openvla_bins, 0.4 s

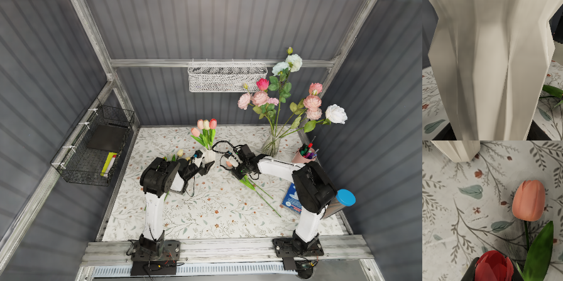R 129 174 948, -32 33 89, 69 -56 46, 24. L -13 104 962, 75 -44 49, 65 57 -49, 61. Camera 887, 0 -64 -77

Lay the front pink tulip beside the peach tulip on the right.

128 136 137 128 128 128 53 128 128 128 128 128 128 153
